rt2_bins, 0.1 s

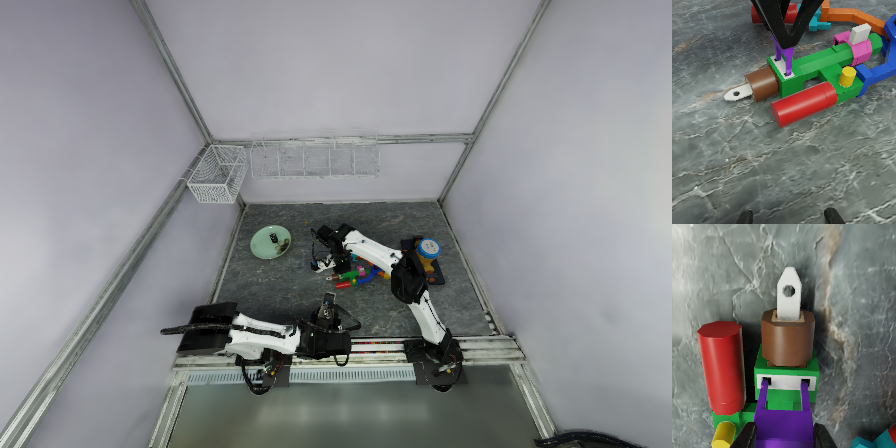R 288 24 81, -1 1 -100, 98 18 -1, 27. L 135 62 87, 82 -23 -52, -27 -96 0, 31. Camera -108 38 889, 62 0 -78, -2 -100 -1

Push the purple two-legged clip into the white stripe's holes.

0 128 128 127 128 128 128 255 128 128 128 128 128 128 174
